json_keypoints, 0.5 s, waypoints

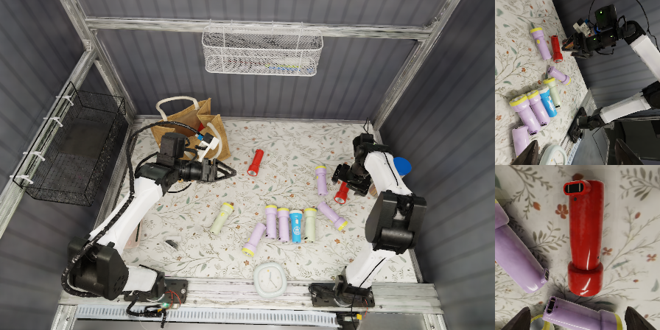R 353 -352 94, 4 2 -100, -49 -87 -4, 75. L 298 69 274, 10 -94 -33, -36 -34 87, 61. Camera -98 6 968, 53 1 -85, 2 -100 0
{"right": {"points": [347.9, -354.3, 213.7, 376.1, -310.6, 95.6, 329.7, -393.1, 92.0]}, "left": {"points": [285.2, 181.9, 313.3, 282.8, 55.3, 308.9, 312.3, 83.3, 238.4]}}

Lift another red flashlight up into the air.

{"right": {"points": [342.8, -358.8, 211.4, 366.6, -316.9, 91.6, 318.2, -399.6, 91.3]}, "left": {"points": [285.0, 181.8, 313.4, 282.7, 55.1, 309.1, 312.5, 83.5, 238.1]}}
